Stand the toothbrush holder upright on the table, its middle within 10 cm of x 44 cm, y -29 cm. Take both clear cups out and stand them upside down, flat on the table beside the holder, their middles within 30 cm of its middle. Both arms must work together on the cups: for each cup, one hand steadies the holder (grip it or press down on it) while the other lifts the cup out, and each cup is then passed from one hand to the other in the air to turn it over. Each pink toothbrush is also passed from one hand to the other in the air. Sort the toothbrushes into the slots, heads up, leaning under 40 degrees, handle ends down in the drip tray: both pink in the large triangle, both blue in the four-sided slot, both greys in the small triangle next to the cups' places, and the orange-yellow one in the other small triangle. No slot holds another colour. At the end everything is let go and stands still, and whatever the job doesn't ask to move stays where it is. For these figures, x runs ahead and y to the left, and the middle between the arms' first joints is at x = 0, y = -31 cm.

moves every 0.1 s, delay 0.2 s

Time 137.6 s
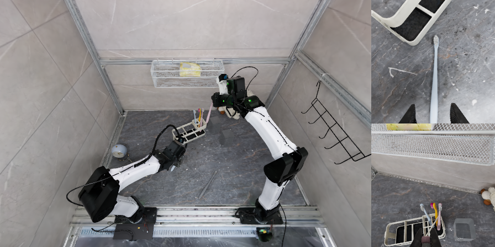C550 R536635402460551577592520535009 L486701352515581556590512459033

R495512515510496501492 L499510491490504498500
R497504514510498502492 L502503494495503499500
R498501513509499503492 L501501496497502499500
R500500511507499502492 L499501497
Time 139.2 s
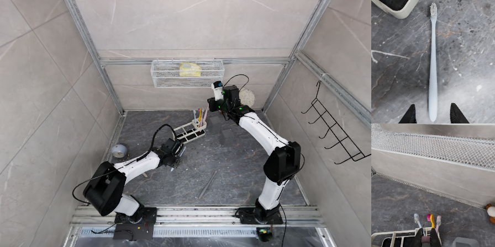C550 R532646410455541579589513544009 L482710349518591538590501456033

R502504505
R502502504
hold
hold
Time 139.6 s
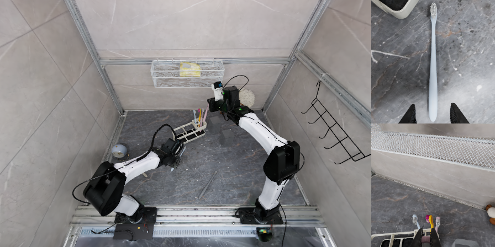C550 R533647411455540580589513544009 L482710349518591538590501456033

hold
hold
hold
hold
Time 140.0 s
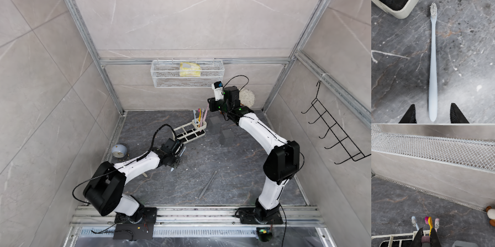C550 R533647412455539580589513544009 L482710349518591538590501456033

R499504499 L501503501
R498507498 L501506501
R497512499 L501511502
R496512499 L501517502
R496512499 L500523501
R496513499 L499526500
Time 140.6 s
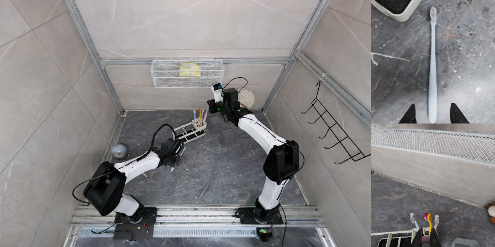C550 R533651412455541579589513544009 L483710350519590539590501456033

R496516499 L499526500
R495516500 L500524501
R495518500503500502492 L500524501
R494520500504500502492 L501523501
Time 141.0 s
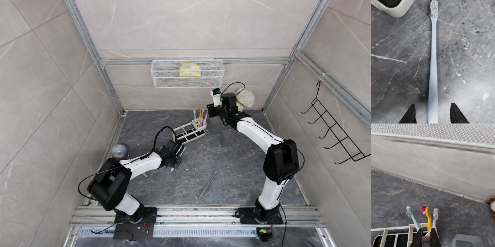C550 R533659411455542579589513544009 L483716351518591538590501456033

R496522501503501503492 L500521500
R497520502503501504492 L500518499
R497512503503502505492 L499515498
R499508502503502505492 L499512498
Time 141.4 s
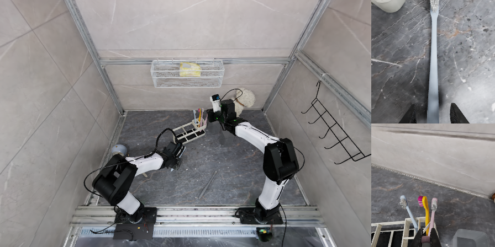C550 R533669411455542579589513544009 L483720351518591538590501456033

R499506502503502506492 L498510497
R500506502502502506492 L497510496
R499506501502501505492 L497510495
R498503501501501504492 L497510495498501502500
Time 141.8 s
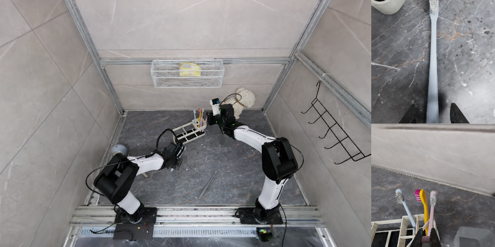C550 R533674410455539580589514543009 L484721352519590539590500456033

R499503501501501504492 L497509495498501502500
R499503501501501505492 L498505497
R500507501500501505492 L499502499
R501508501500501504492
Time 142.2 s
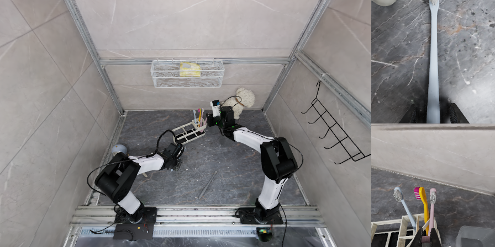C550 R533675410454537581589516543009 L483723351518591538590501456033

R501505502500501503492
R501501502
R500498502
hold
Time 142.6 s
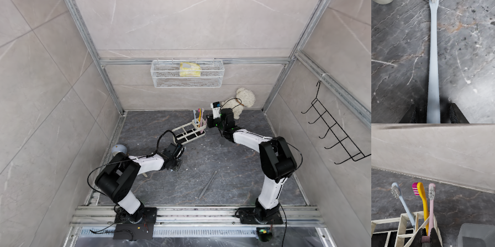C550 R533678410454536581589518543009 L483724351518591538589501455033

hold
hold
hold
hold
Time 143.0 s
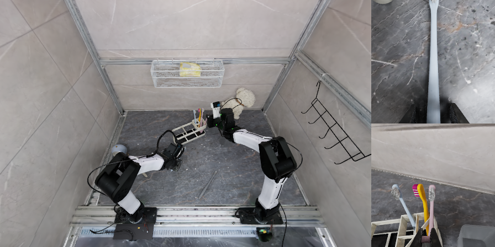C550 R533677410453535581588518543009 L483724351518591538589501455033

hold
hold
hold
hold
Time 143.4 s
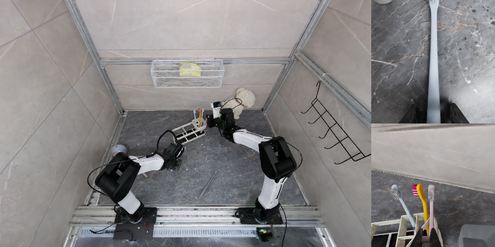C550 R533678410453535581589519542009 L483724351518591538590501455033

R500499500500500500520 L500500500500500500466
R500499500500500500520 L500500500500500500466
R500499500500500500516 L500500500500500500487
L500500500500500500488
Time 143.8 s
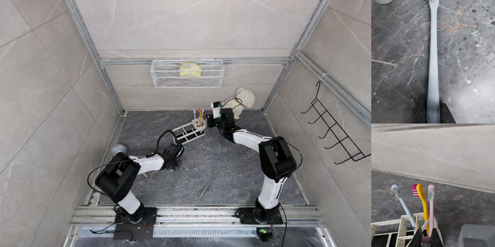C550 R533678410453535581589520542019 L483724351518591538589501455013

L500500500500500500488
L500500500500500500488
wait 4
R502491497500500500540 L500491500
R503483494500500500540 L500482499
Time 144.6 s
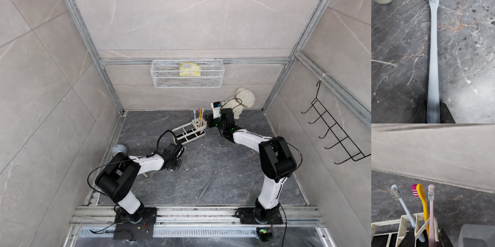C550 R533678410454535581589520542027 L483724351518591538589501455013

R507475487500500500528 L503469500502499500490
R510464479500500500508 L507457500504499500490
R509458473499500501500 L515450504511497500490
R506463468496501501500 L520450506516495501490
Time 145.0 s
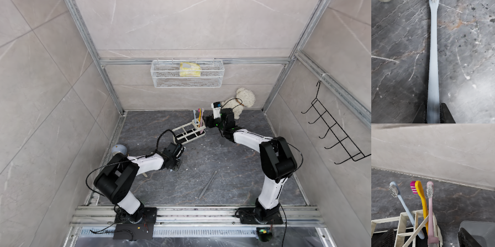C550 R534677409454537581589520542072 L482721350517592537589502455013

R501477467490502500500 L523455506520491502490
R497488466486504499500 L523457510523488502490
R493490466482505498500 L523455514527486501490
R490484465482506498500 L524451518529485500490
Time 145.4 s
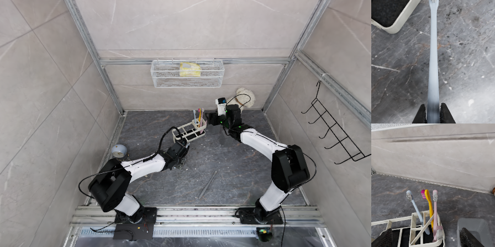C550 R537665402454537581589522540074 L490710350515586548589509456013

R491479464481507499500 L525449520531484500490
R493480463480509498500 L526449521532484499490
R495483461479509498500 L525451519532483500490
R496487460478510497500 L523451517532483500490
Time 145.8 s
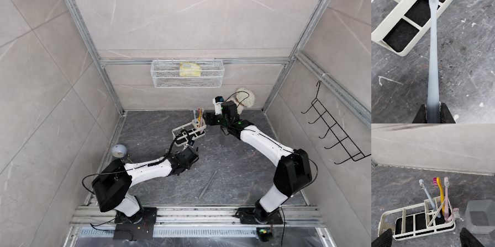C550 R532661395457550575590529533074 L498700352508573568592521466013

R497492460476510496500 L523449516531484499490
R497496461476510495500 L522448515531485498490
R496504464475509495500 L518452513528486498490
R497512465475508494500 L516456510526487498490
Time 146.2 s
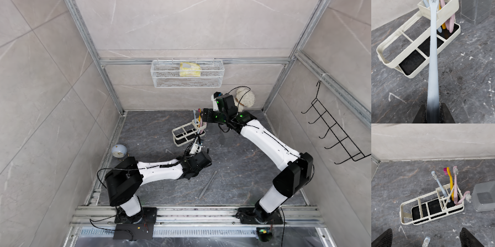C550 R527650386460561569591535521074 L507691356499553585593532481013

R498516469477508493500 L509466507519490498490
R498517473479507493500 L504473504513493498490
R498522482484505494500 L501479502509495498490
R499525490489504494500 L502482501507496498490
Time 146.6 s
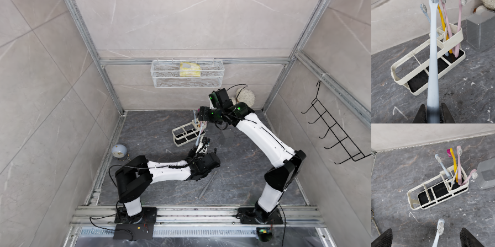C550 R523649380465573559592538509074 L512684358491536593594534495013

R499526495492503495500 L502483500506497497490
R498520497495501495500 L503485500505498498490
R498518498496501496500 L503488499504499498490
R498517498497500496500 L502492499
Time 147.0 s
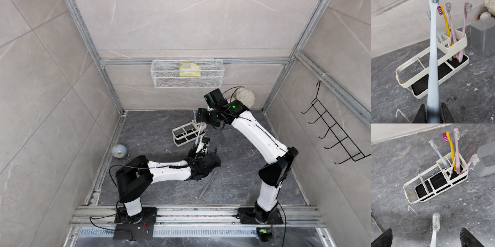C550 R522653378468579553593537502074 L512682359489532594594534499013

R498516499498500496500 L501496499
R498516501498500496500 L500497500
R498516502498500497500
R498516502499500497500
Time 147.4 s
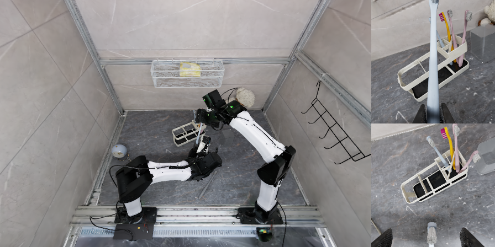C550 R522656379469580551593536500074 L513679359489529595594533501013

R499513500499500497500
R499510499499500497500
R500507499
R500507499
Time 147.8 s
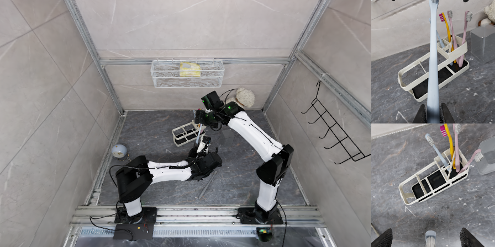C550 R521659380469581551593536500074 L513679359489529595594533501013

R500507499
R500506498
R501505498
R501504498
R500504497
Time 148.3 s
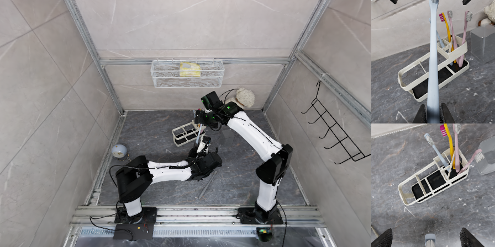C550 R521659380470581551594535500074 L513679359489529595594533501013

R500503497
R500503497
R501502498
R502502499
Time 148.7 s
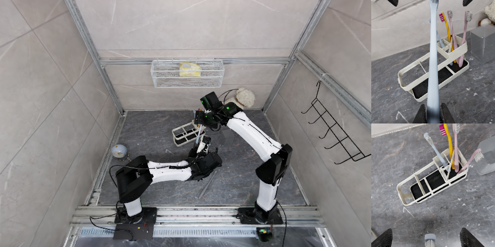C550 R521660380471581551594534500074 L513679359489529595594533501013

R501501499
hold
hold
hold
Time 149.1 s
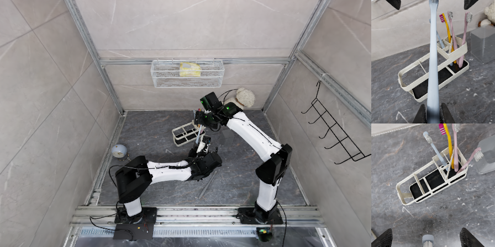C550 R521660380471581550594534500074 L513679359489529595595533501013

hold
hold
R500499500500500500460
R500499501500500501460
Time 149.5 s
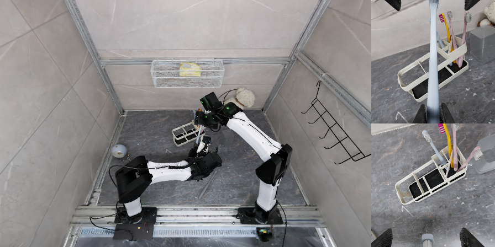C550 R521661380472582550594533499074 L513679359489529595595532501013

R500499501500500501460
R500499501501500501465
R500499501501500501474
R499499501501500501492
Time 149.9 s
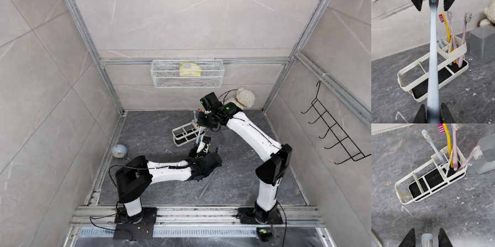C550 R521661379472582550594533499018 L513679359489529595595532501013

R499499501501500501492
R499499500500500501492
hold
hold
R499498500
hold
R499498501
hold
R500498501
hold
hold
R499498500
R499498500
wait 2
L500500500500500500522
L500500500500500500522
L500501500500499500517
hold
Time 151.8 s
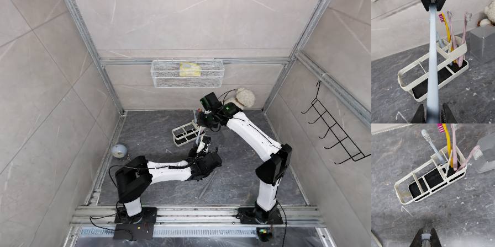C550 R521661379471582550594533499009 L513679359489529595594533501024

hold
hold
R500499505503499499492 L500499492
R500499511506498499492 L501497483
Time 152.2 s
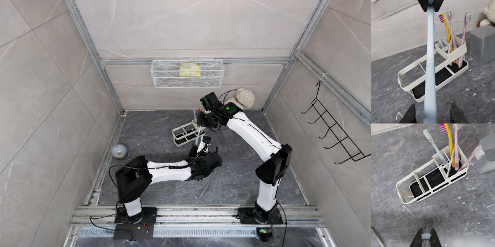C550 R521660379471582550594534500009 L513678359489529595595533501033

R500495515511495498492 L499494471
R500494516516493496492 L495491463
R502492515519491495492 L483491461
R504483513523491495492 L473491461501497501500
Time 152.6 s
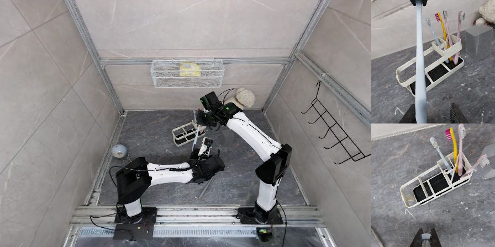C550 R519660382469579553594534504009 L515678353491530595595532499033

R504474511522492497492 L471495471501496502500
R504468512525492498492 L466499474501496503500
R504468513527491498492 L463505475501496504500
R505469514528490497492 L469507481501497505500
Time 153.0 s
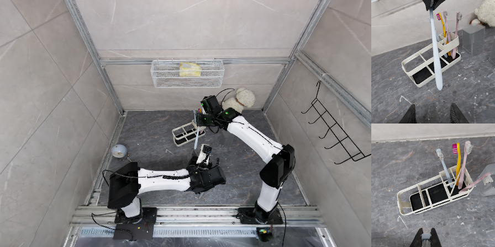C550 R519660385467571562594529518009 L512674342493531595596529498033

R504465518529490496492 L477506489502497505500
R504454524528491497492 L484505497502497505500
R503448526526492498492 L487505499502498505500
R503453521521493498492 L489504499502498506500
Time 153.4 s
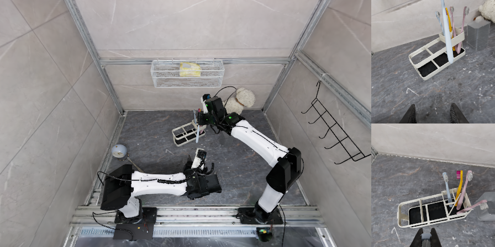C550 R519654389461557572592520533009 L506674336492532595596528499033

R501450522519493499492 L489504499502499506500
R498452524516493498492 L492503500502499505500
R498456527515493498492 L495502500501500503500
R498475520510495497492 L498499500
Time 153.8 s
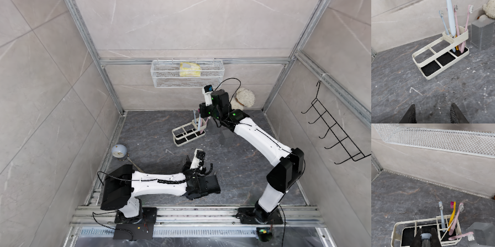C550 R520640396458543580590512541009 L504675336489530595595531501033

R497488520507495496492
R494492525507494495492
R491506529504495496492
R491523529501496495492
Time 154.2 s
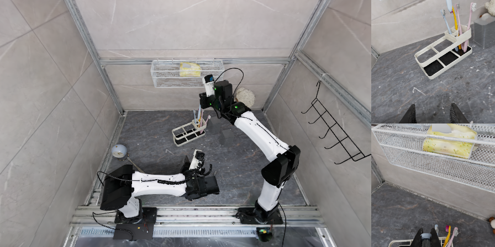C550 R519630402455534583589506546009 L503675336489529595595533501033

R493525518499497496492
R492525515499498497492
R494518513
R494515513501499499492
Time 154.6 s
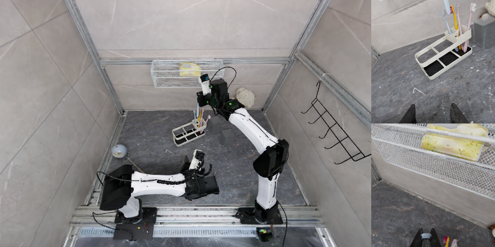C550 R516636411454536581587502549009 L503675336489529595594533501033

R494518513
R495517510
R496514509
R497510508501499499492
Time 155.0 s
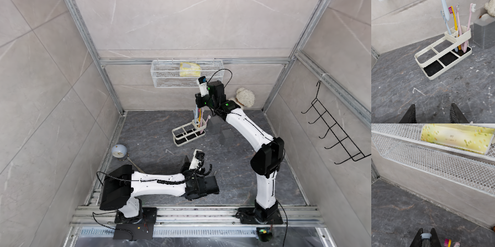C550 R515641414454537581587502549009 L503675336489529595595532501033

R497512508
R497515508
R497515508499499499492
R497514507
